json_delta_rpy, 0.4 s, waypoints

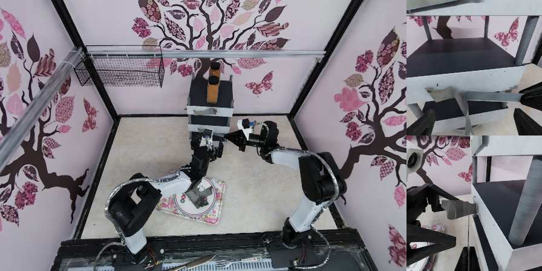R 405 -90 209, 31 95 -8, 95 -31 -2, 2. L 399 -8 207, 94 -32 -13, -32 -95 -1, 93. Camera -112 80 870, 62 -7 -78, -9 -100 2

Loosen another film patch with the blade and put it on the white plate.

{"right": {"position": {"x": -1.2, "y": -0.2, "z": -2.7}, "rotation": {"roll": -0.2, "pitch": 0.5, "yaw": 0.0}, "grip": 0.00}, "left": {"position": {"x": -0.1, "y": -0.3, "z": 0.0}, "rotation": {"roll": 0.0, "pitch": 0.0, "yaw": -0.1}}}
